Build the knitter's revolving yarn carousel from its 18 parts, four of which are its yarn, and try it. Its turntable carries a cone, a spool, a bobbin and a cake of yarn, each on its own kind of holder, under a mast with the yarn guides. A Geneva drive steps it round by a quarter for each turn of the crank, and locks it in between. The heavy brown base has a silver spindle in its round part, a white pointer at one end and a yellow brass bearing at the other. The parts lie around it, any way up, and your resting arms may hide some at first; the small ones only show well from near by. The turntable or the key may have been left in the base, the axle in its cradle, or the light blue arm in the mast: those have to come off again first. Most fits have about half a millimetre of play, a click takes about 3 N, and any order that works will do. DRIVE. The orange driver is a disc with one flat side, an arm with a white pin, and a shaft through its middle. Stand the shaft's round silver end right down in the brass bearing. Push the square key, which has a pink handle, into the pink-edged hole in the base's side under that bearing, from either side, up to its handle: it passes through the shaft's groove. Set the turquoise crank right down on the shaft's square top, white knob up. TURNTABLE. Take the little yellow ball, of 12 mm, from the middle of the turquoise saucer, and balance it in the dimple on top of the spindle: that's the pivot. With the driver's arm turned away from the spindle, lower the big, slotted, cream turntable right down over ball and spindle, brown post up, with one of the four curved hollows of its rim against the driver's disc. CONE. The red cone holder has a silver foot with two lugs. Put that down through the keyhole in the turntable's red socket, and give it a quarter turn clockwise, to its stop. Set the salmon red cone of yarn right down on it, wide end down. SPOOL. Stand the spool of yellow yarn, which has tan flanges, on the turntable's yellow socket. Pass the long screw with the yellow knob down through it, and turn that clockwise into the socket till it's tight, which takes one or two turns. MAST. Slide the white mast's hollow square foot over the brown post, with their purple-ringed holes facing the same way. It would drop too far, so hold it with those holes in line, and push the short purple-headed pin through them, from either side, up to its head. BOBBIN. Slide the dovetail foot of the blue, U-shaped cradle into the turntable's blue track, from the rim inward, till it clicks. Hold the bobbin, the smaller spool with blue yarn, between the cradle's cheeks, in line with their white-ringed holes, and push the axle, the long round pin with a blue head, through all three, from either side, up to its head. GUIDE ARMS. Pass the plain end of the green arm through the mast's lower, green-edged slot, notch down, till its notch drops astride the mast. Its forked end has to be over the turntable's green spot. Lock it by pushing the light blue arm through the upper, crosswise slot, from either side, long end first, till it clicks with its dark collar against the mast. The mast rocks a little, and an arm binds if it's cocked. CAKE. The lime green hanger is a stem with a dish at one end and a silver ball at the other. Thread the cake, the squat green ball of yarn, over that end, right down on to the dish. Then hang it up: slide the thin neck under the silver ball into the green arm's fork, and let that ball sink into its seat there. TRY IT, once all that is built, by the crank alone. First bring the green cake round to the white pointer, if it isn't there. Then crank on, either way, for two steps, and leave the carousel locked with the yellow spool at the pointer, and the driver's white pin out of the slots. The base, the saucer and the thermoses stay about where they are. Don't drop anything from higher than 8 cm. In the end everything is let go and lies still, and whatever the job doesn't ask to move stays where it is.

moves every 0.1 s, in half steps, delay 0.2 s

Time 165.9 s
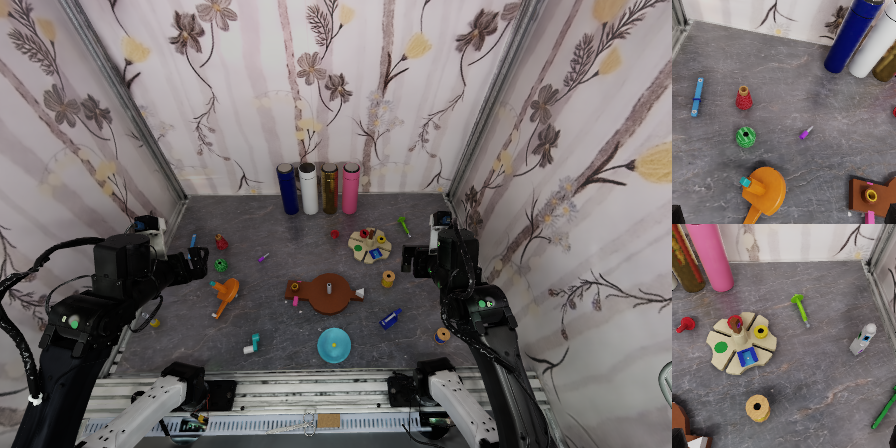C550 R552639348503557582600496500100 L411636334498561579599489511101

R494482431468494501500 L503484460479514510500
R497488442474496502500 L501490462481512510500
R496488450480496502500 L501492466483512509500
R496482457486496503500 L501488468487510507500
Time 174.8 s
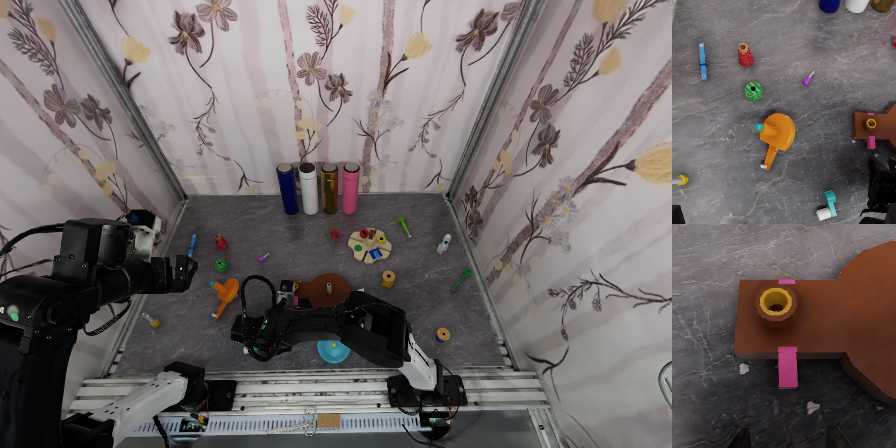C550 R464703336509571570600495492037 L411627322501576565600500498101

R495522532500500506500
R490516525499500508500
R490516521499500508500
R490516521497500508500
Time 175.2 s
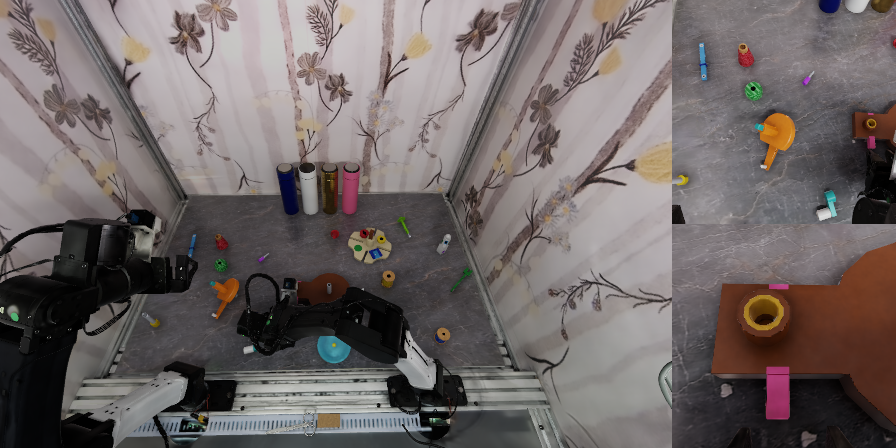C550 R466708341510570570599493492037 L411627322501576565600500498101

R494518520498500506500
R495516518498500506500
R493518517497500508500
R493514513497500508500
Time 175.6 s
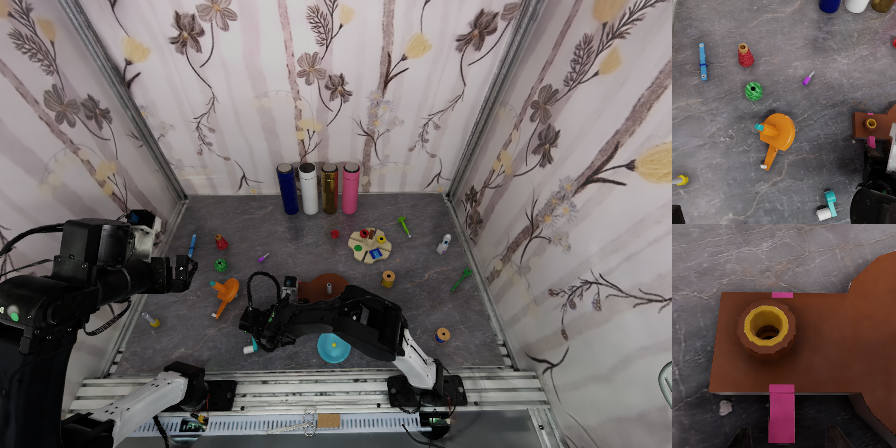C550 R465710343510570571599494492037 L411627322501576565600500498101

R491510509497500508500
R492506505495500508500
R492504503496500506500
R494504503496500506500
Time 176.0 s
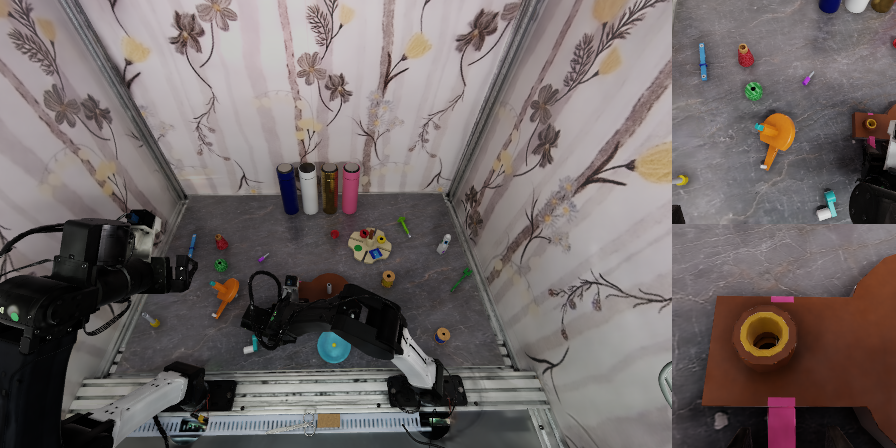C550 R466711345510570571600494492037 L411627322501576565600500498101

R494504503496502506500
R494504503496502506500
R494504501
R494500501
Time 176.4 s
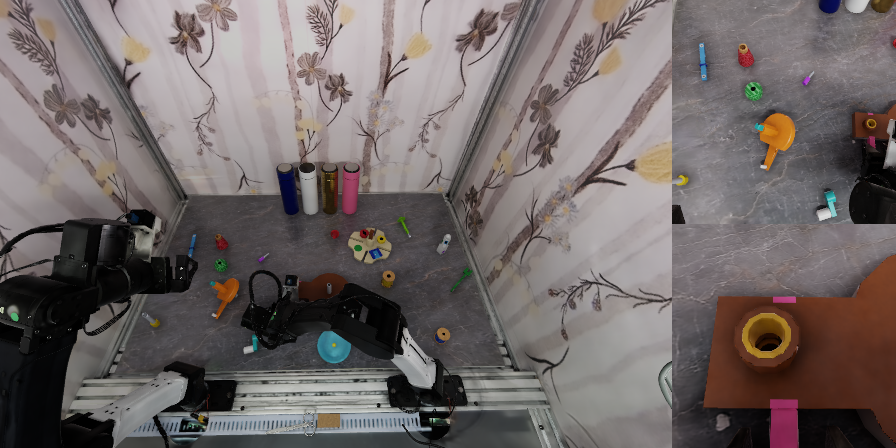C550 R465711345509570570600494492037 L411627322501576565600500498101

R494498500
R494496501
R496496502
R496494502
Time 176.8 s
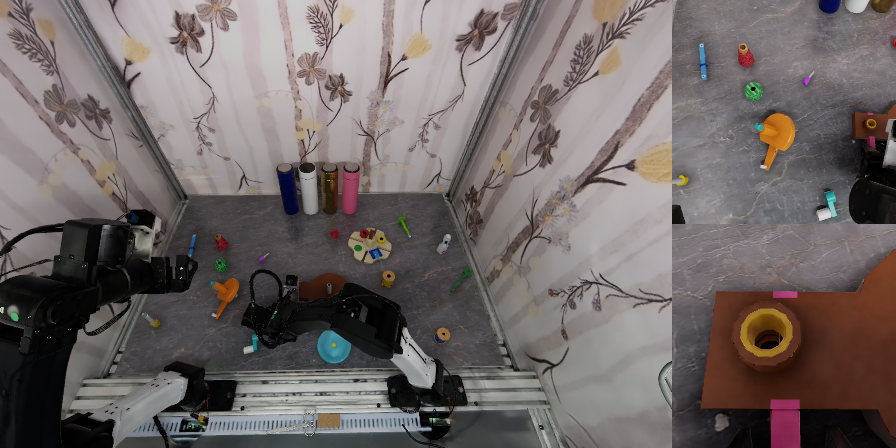C550 R465712345509572569600495492037 L411627322501576565600500498101

R496494502
R496496502
hold
hold
hold
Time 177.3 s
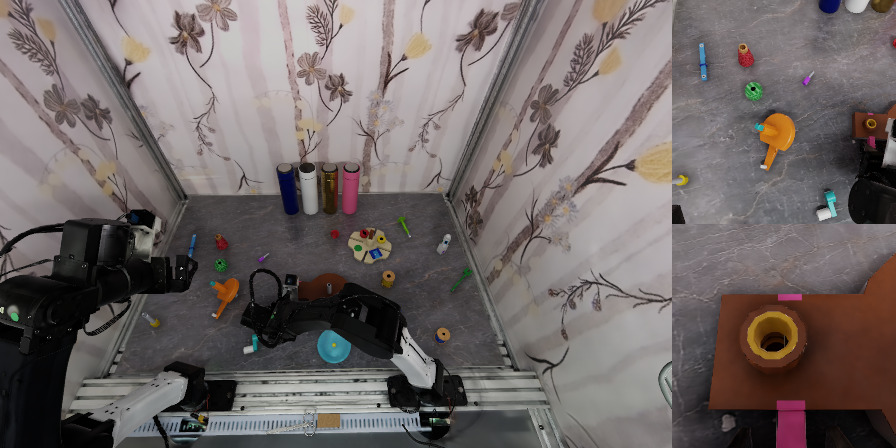C550 R465712345508572569600496492037 L411627322501576565600500498101

hold
R502500500502500500463
R502500500502500500463
R502500500502500500484
R498500500502498500489
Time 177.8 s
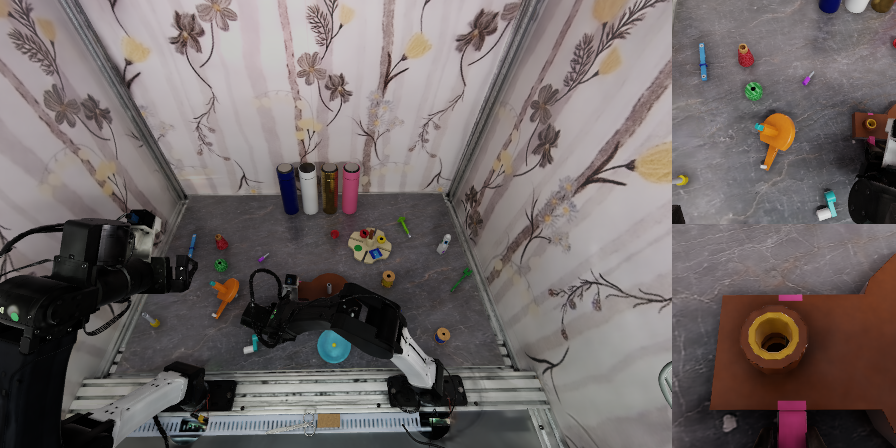C550 R465712345508572569600496492014 L411627322501576565600500498101

R498500500502498500489
R498500500502500500489
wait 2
R502500500
hold
R500500496
R501500492
R501500488
R501500484
R500500478
